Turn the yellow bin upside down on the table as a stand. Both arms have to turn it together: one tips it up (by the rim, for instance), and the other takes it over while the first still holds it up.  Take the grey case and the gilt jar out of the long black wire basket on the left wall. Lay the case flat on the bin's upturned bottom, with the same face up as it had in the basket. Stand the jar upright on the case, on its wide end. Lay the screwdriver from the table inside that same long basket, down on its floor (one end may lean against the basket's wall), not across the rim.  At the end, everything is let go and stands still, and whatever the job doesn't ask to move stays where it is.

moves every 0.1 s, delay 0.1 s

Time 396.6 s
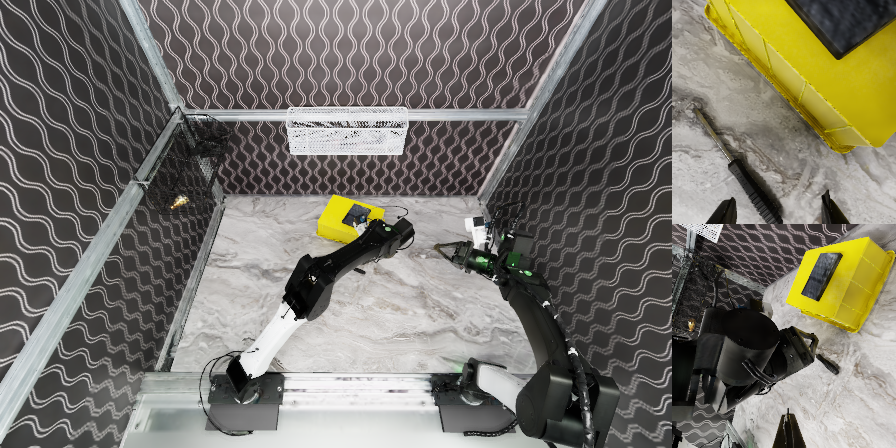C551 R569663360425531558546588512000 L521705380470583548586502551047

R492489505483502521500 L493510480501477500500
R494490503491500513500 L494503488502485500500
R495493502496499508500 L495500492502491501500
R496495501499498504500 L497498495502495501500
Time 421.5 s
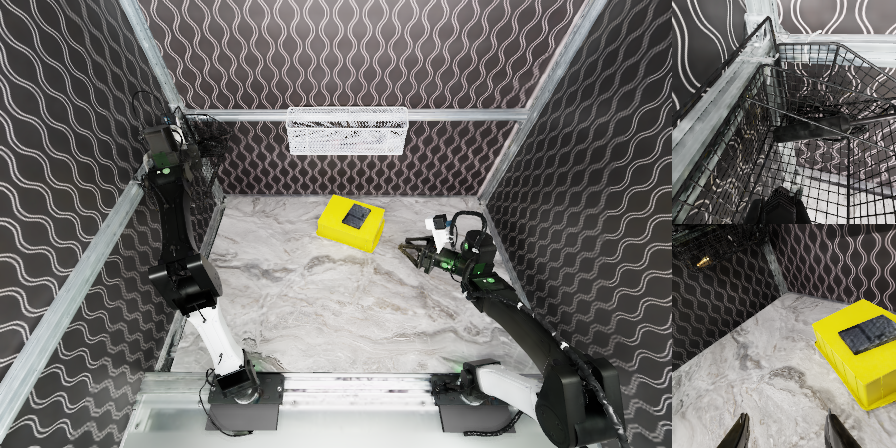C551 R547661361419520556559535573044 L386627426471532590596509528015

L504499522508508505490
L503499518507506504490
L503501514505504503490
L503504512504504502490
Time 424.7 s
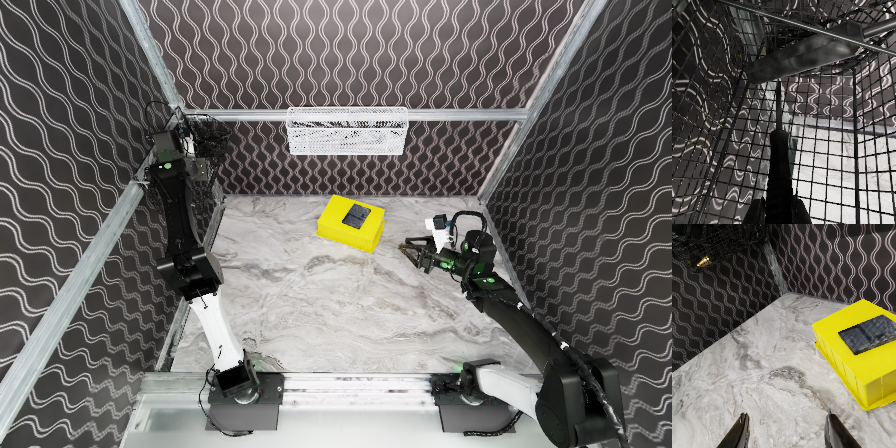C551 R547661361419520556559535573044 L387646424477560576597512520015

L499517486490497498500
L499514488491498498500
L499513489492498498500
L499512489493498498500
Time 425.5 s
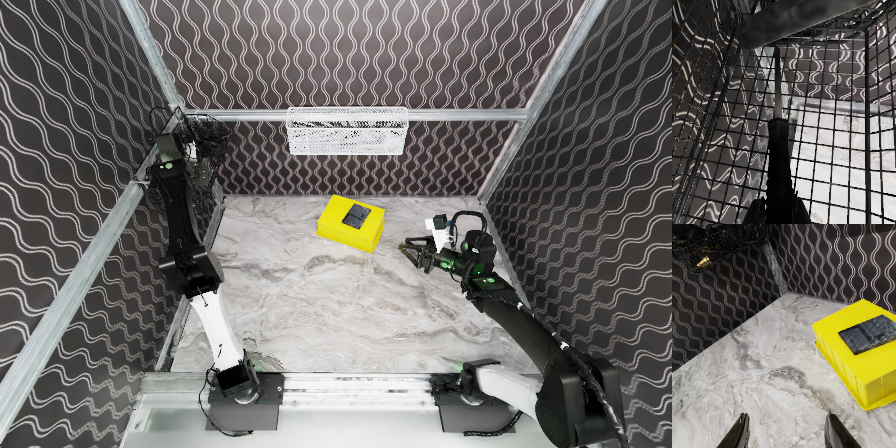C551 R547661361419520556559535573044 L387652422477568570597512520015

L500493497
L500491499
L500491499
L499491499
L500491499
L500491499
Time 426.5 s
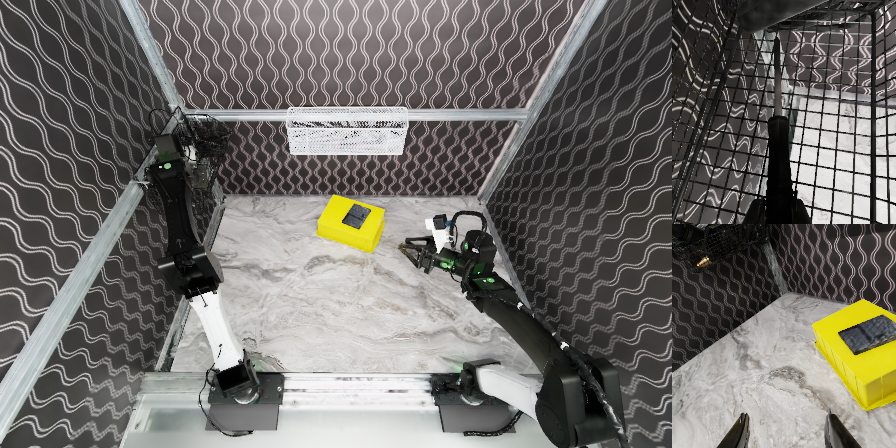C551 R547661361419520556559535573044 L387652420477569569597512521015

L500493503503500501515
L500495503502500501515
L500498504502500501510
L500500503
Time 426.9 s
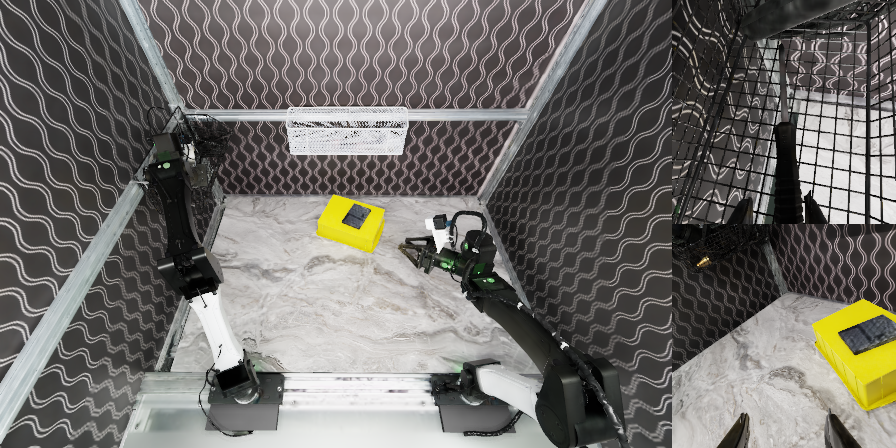C551 R547661361419520556559535573044 L387650420477568570597512521029

L500501503
L501503502
L501499500500500500500
L502494499502500501500
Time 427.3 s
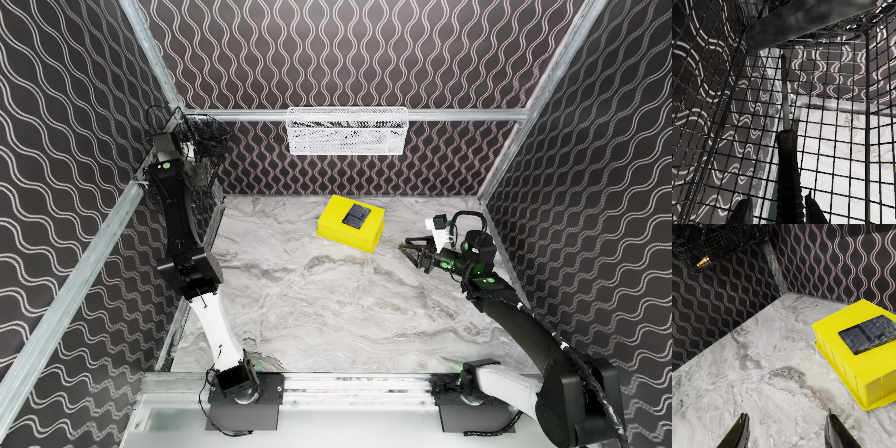C551 R547661361419520556559535573044 L387649421476566571597512521029

L503485496504501502500
L503477493505501504500
L506466487506501506500
L507463481506501507500
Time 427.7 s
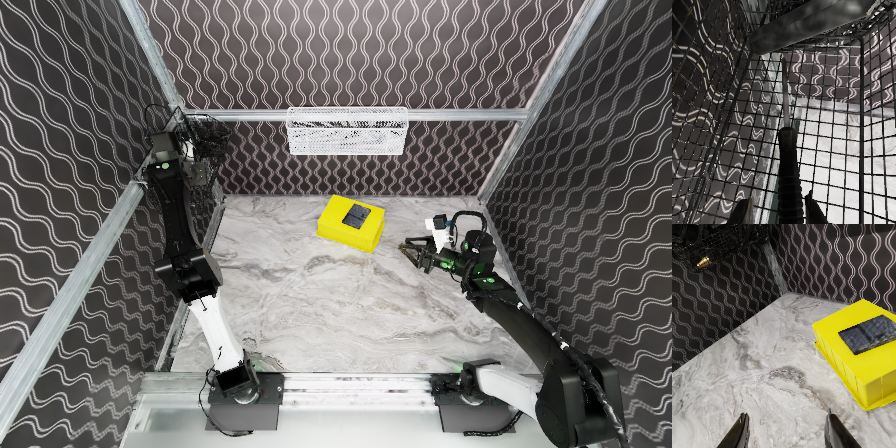C551 R547661361419520556559535573044 L387645419475564573597513521029

L512465471503500508500
L515466465501498509500
L515471465499497509500
L516477468497497508500
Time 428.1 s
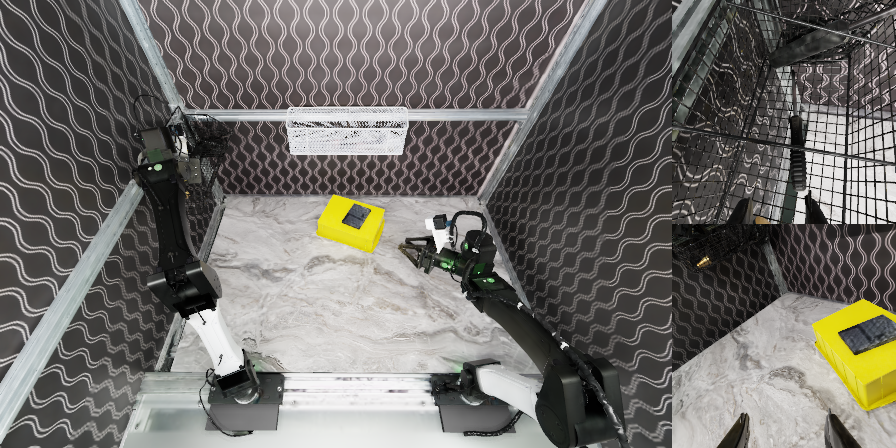C551 R547661361419520556559535573044 L390632409469558576595520523029

L511490475495497505500
L507502479493497503500
L503513487492498501500
L502517493492499500500
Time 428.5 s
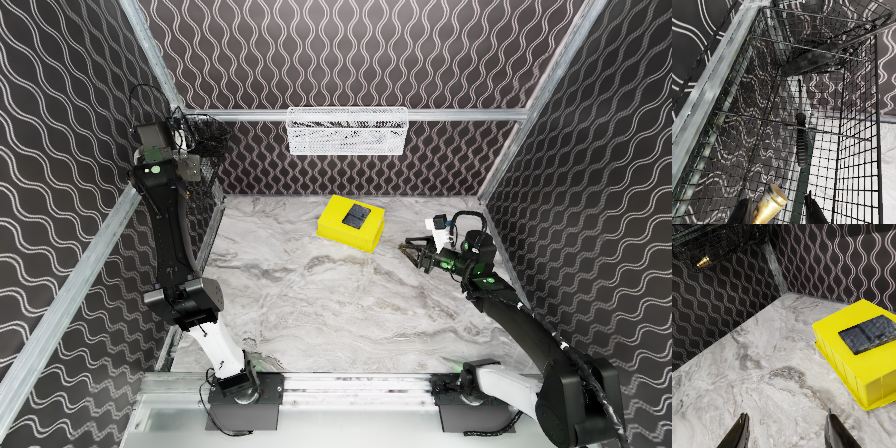C551 R547661361419520556559535573044 L394623400463553576593526526029

L501516497493500500500
L502514499494500499500
L502513499495500499500
L502513500495500499500
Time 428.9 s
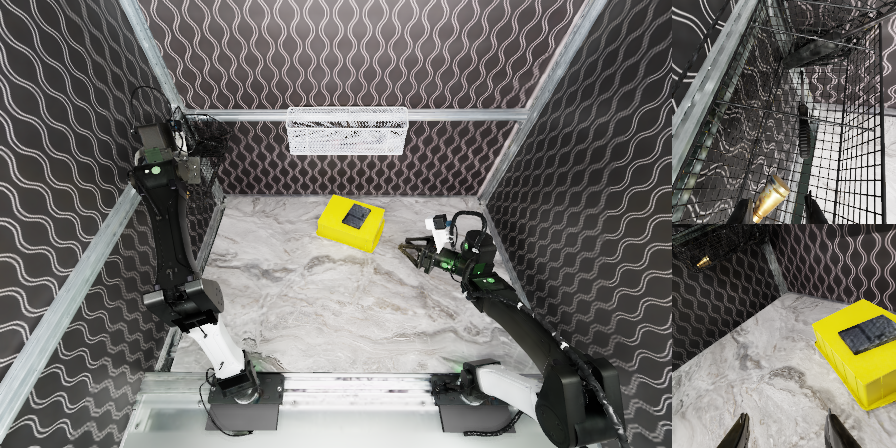C551 R547661361419520556559535573044 L394624400463555575593527526029

L502511501496500499500
L501509501497500499500
L499508502
L499506502
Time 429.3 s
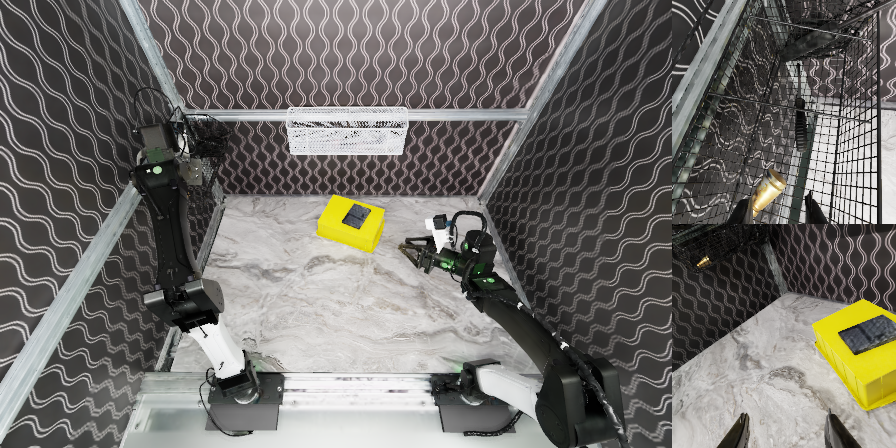C551 R547661361419520556559535573044 L395625399463557574593527525029

L498505502
L498505503
L498504503
L499504502
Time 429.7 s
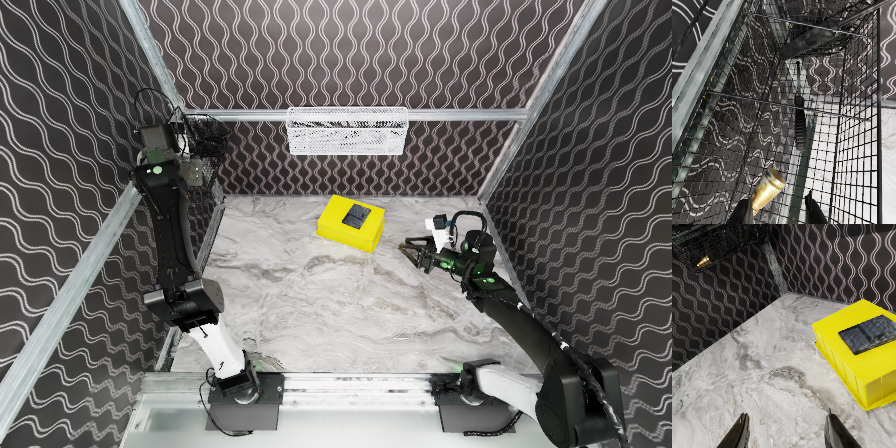C551 R547661361419520556559535573044 L395626399463557573593527525029

L499502502
hold
L500498501
L501497500
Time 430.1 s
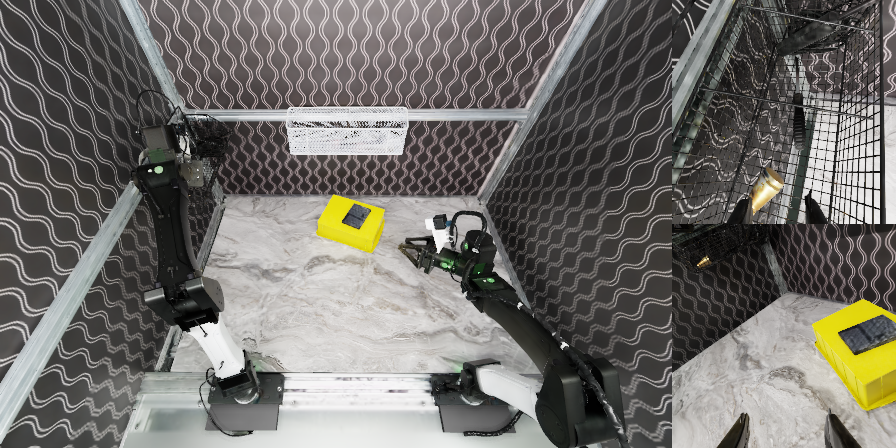C551 R547661361419520556559535573044 L395627400464559572593527525029

L500497500
L500497500
L500497500
L501497500
L500497500
L500497500
L492506505495500506511
L484516510490501511511
L478524513485501514506
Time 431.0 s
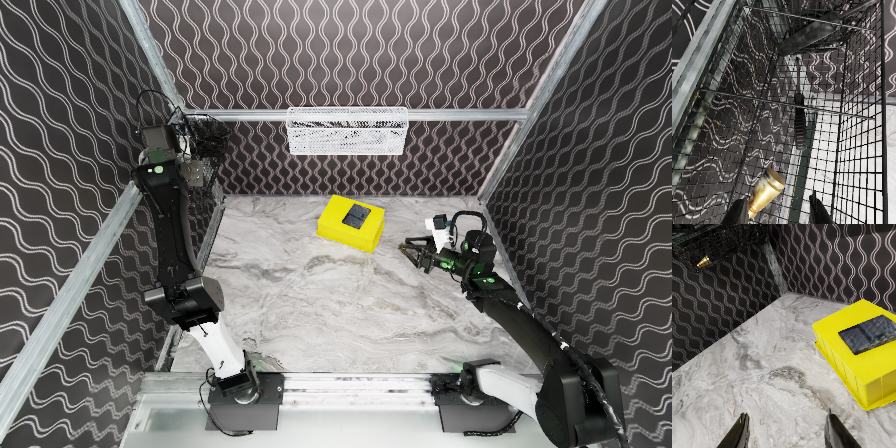C551 R547661361419520556559535573044 L393628401462558572592531524039

L475533512481501515500
L478532507480501515500
L482528502480502514500
L487521498483503511500
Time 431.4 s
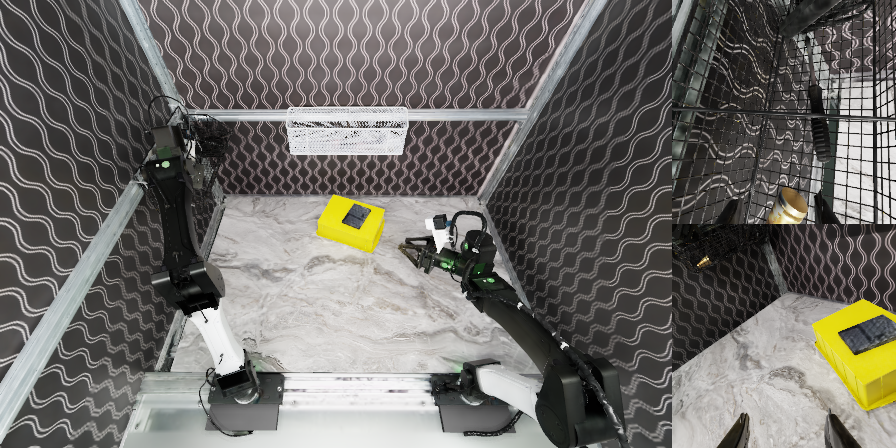C551 R547661361419520556559535573044 L387638406455564562587547515040

L490517496485503509500
L493515495487502507500
L495513495489502505500
L497510496492501503500
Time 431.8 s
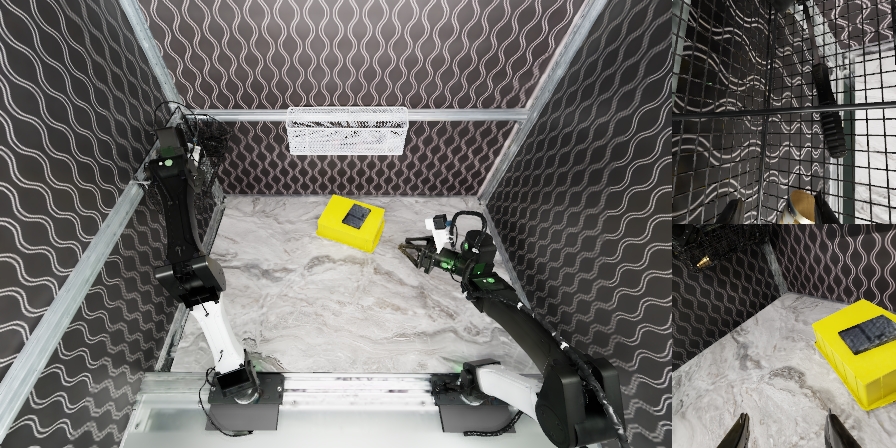C551 R547661361419520556559535573044 L384642407451566557583555507040

L498507495494500502500
L499505496496500501500
L499504496497500500500
L499504497497500500500
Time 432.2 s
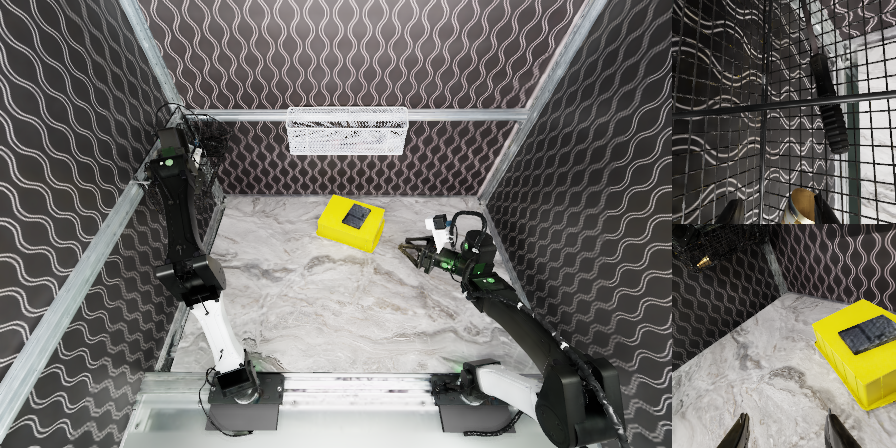C551 R547661361419520556559535573044 L384643406451567555583556505040

L500504497497500500500
L500504498
L499504498
L499503499
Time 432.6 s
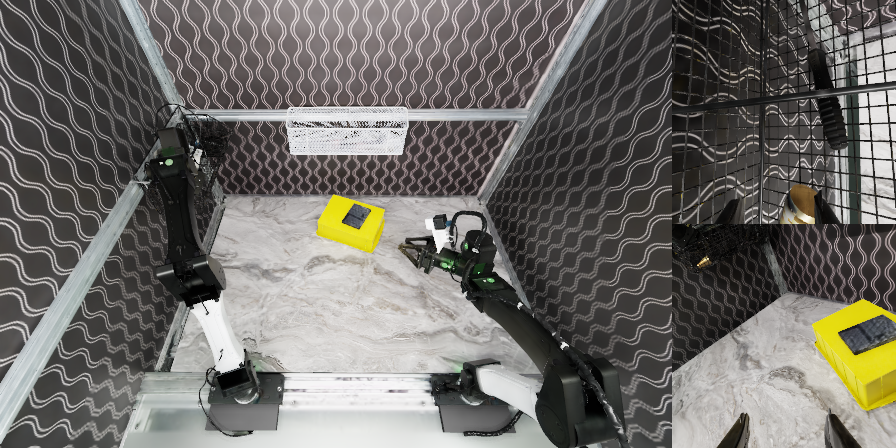C551 R547661361419520556559535573044 L384643406451568554582556504040

L499502500
hold
hold
hold
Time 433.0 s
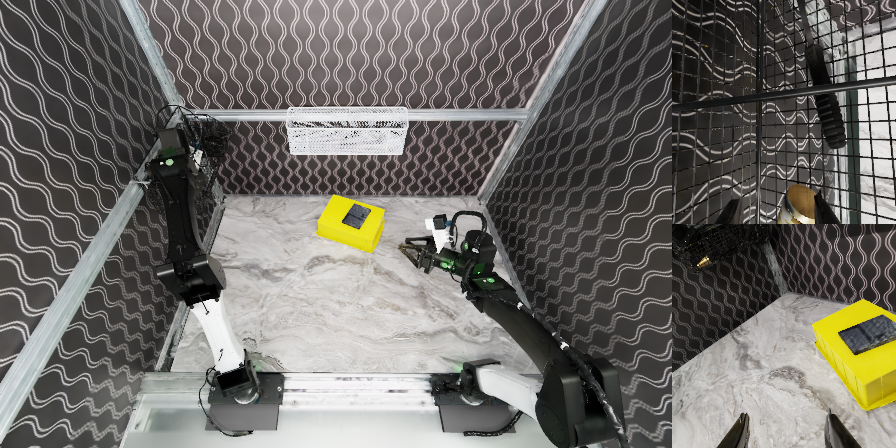C551 R547661361419520556559535573044 L384644406451569553583556503040

L500497500
L500497500
L500498500
hold
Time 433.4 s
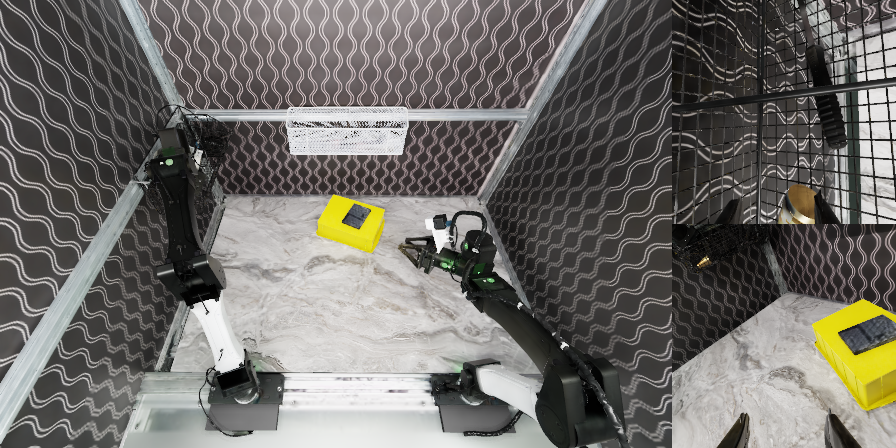C551 R547661361419520556559535573044 L384644406451569554582556503040

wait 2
L500506498497500499500
L499513496494500498500
L498517496491500498500
L497521495490501498500
L497520494490502498500
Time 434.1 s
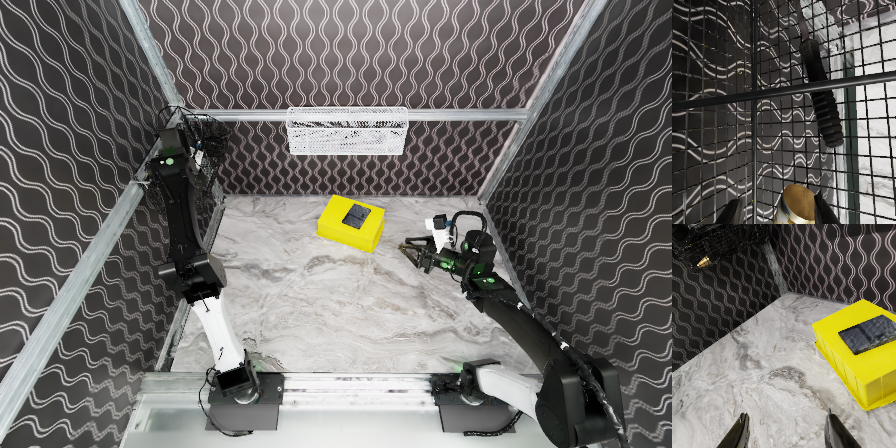C551 R547661361419520556559535573044 L384646406452571551583556500040

L497519491490503499500
L497513493493503499500
L497509496495502499500
L499508497496501499500
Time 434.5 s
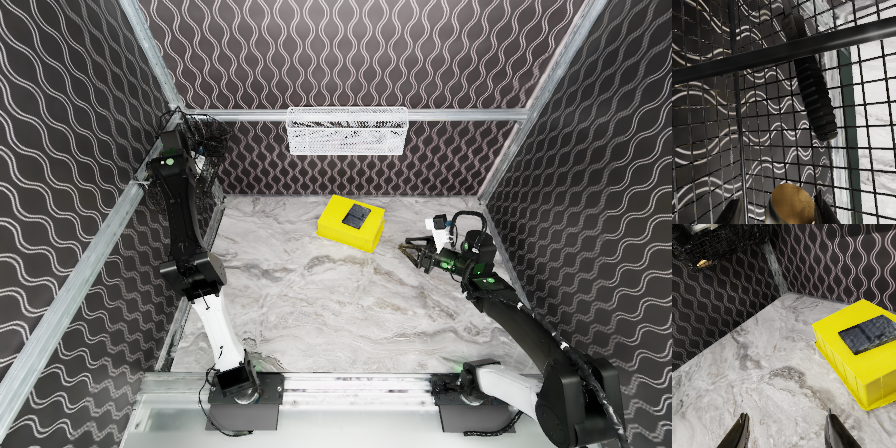C551 R547661361419520556559535573044 L383649404452574547583556495040

L500507498497501498500
L500506498
L500504499
L499503498
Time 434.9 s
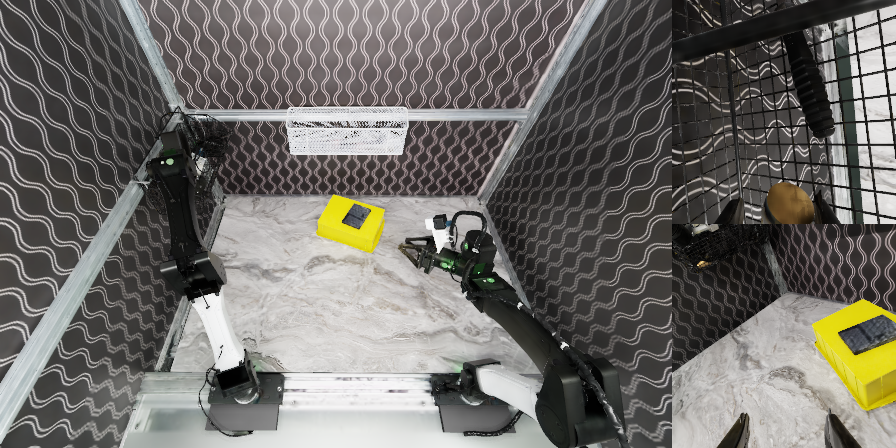C551 R547661361419520556559535573044 L383650404453576546583555493040

L499503498
L499502498
L499502498
L499501498
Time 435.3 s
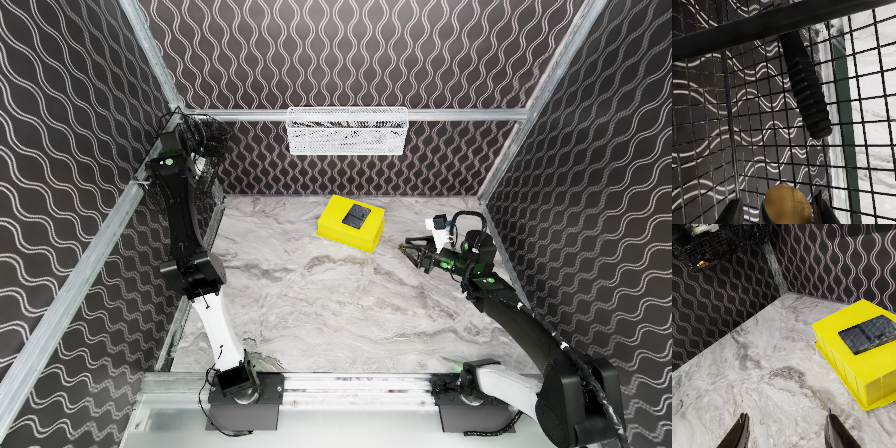C551 R547661361419520556559535573044 L383651404454576546584554493040

L499501498
L499501498
L499501498
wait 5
L500501498
L501502498
L502503498499498500500
L503503498
L503500498500498500493
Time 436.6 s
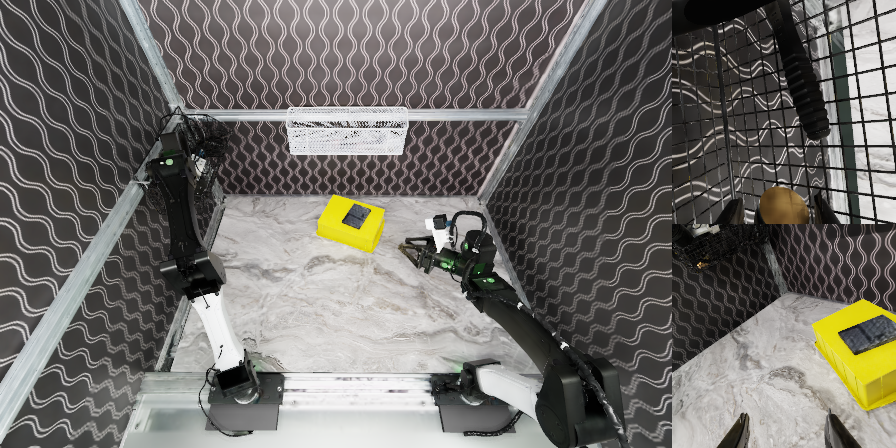C551 R547661361419520556559535573044 L383652404454577545584554493040

L503500499500499500493
L504500499500499500495
L504500499
L504500499
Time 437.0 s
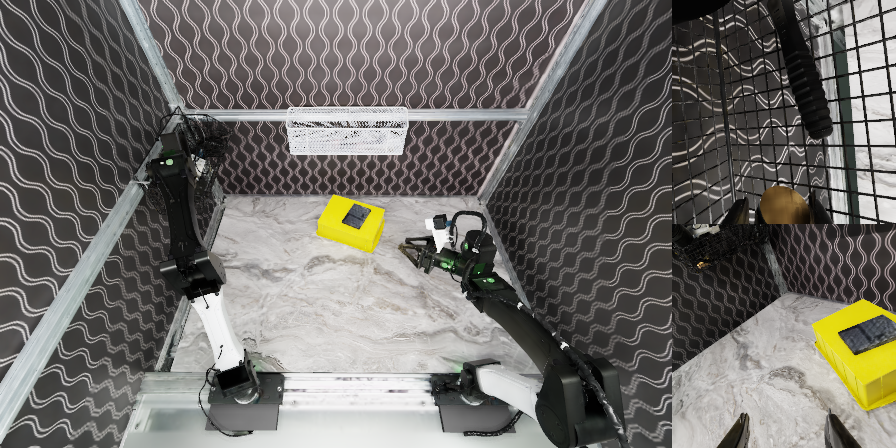C551 R547661361419520556559535573044 L383652404454577544584554493033

L504498499
L504499499500500500488
L504498500500500500489
L503498500500501499492
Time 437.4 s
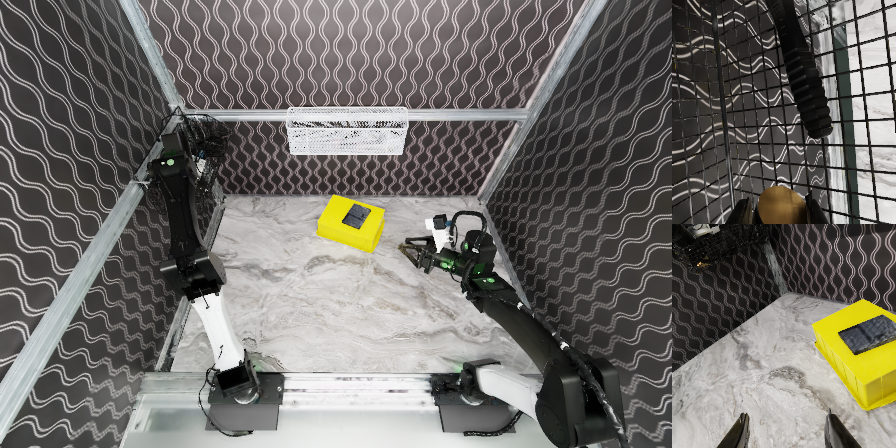C551 R547661361419520556559535573044 L383652404453577544584555494030

L502498499500501499492
L502498499500501500492
L502498500
L502498500
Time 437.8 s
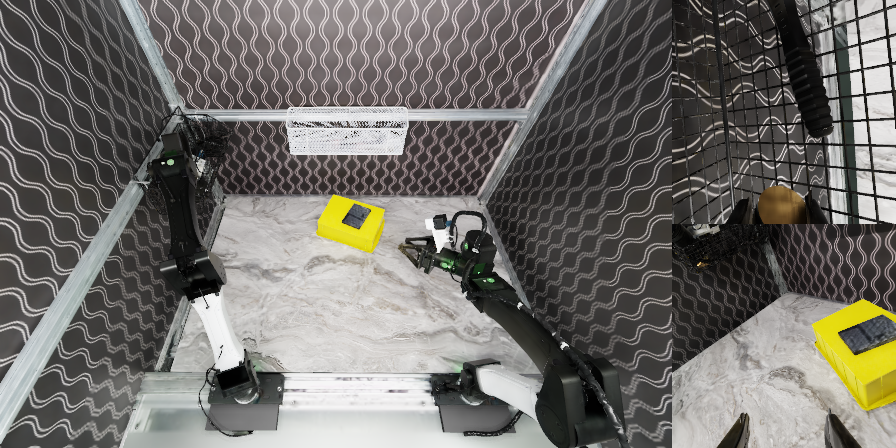C551 R547661361419520556559535573044 L383652404453577543584554495030

L501498499
L501498500
L501498500
L500498500
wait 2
R494498502509499497500 L501490501504498501490
R488497503518499494500 L501481502508496503490
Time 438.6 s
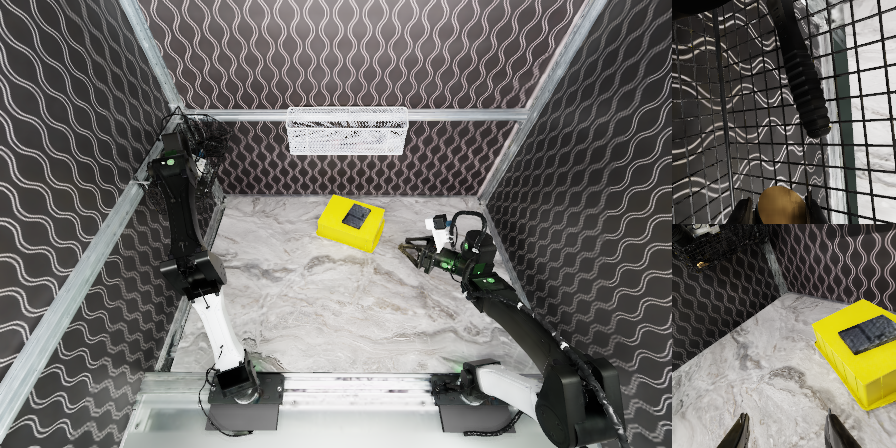C551 R547661361419519556559534573044 L383652404453577544584554494030

R484497505525498491500 L503466505515496505490
R482499506528498490500 L505450508521497507490
R482498509530499489500 L512428510532502504490
R482497509532500488500 L518412511539507500490
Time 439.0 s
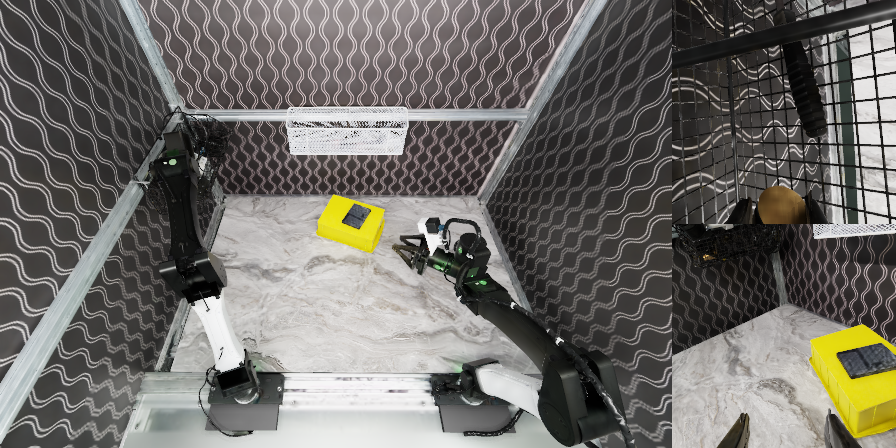C551 R541660361418513557558511581044 L386646404452571551582557499030

R482495509533500488500 L530410513544510493490
R483495509534500488500 L541412515547511487490
R483495508533500489500 L557434514542511480490
R483496507533500489500 L570455510535512475490
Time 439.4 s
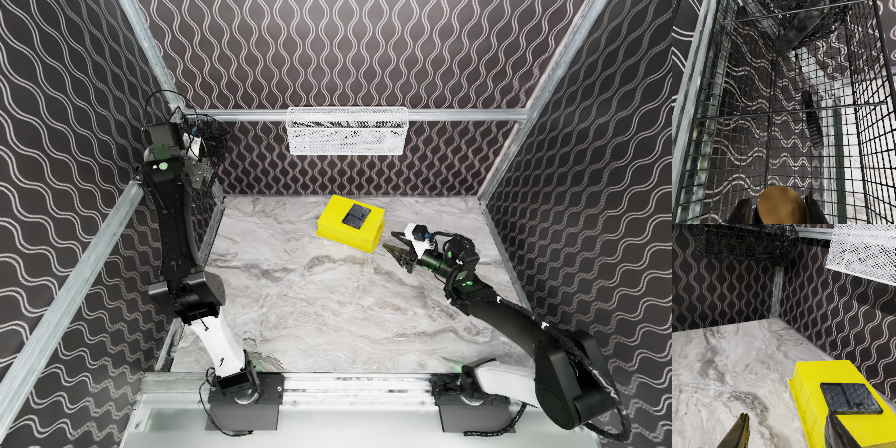C551 R535659363418505557556484581044 L395626402461556573586550508029

R483495506533499489500 L583471504527513471490
R482495506534499488500 L585477498523512468490
R482495506534500488500 L582482494520509463490
R481493506534500489500 L580488493516507458490
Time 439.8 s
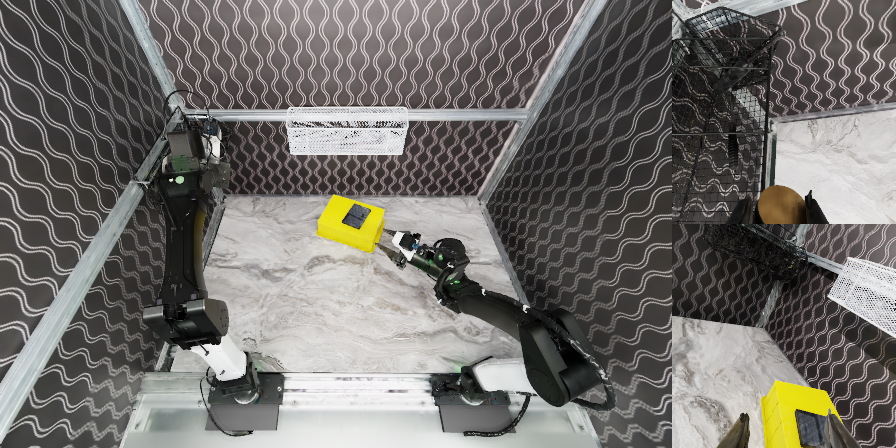C551 R530659365417498555550454573044 L421623399485551585597524503029

R481490506534499489500 L576495495512505453490
R481488507534499489500 L573499497509505451490
R480486507535499490500 L569503499506504449490
R479488505535498490500 L567503499504504449490
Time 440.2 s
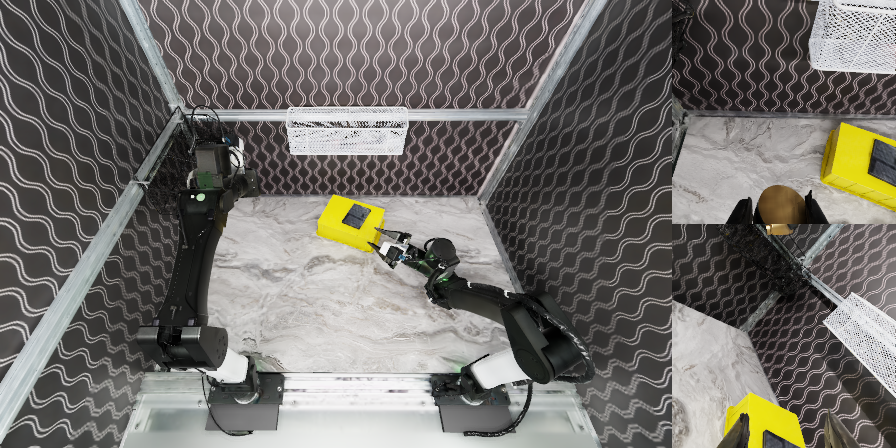C551 R524658368415490552541426554044 L448629392514551585597478497029

R478491504534498489500 L566502499503504448490
R478492503534498489500 L565501499501505448490
R478492502534497489500 L563501498498507449490
R478494502533497488500 L561500499496508450490
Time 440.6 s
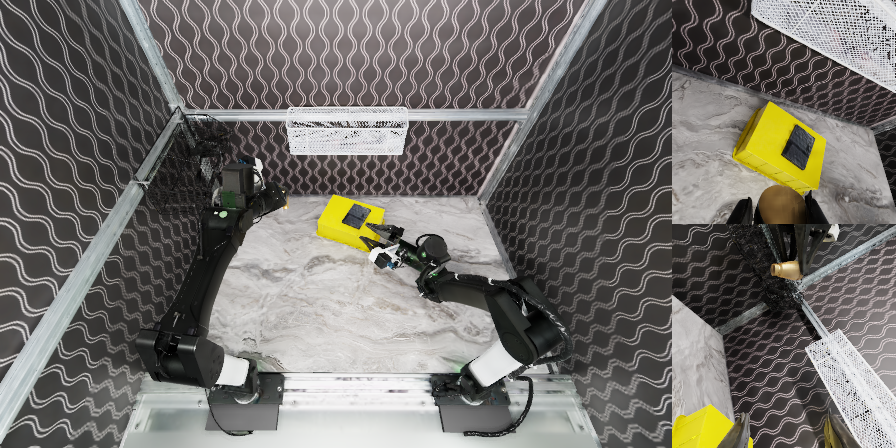C551 R519657370413485547533411532044 L465638388536548580581441499029

R478496503533497488500 L559502498493510452490
R477497502532497488500 L557504497491511453490
R478499502529497489500 L551501497491512457490
R480501501526497489500 L545500498492512461490
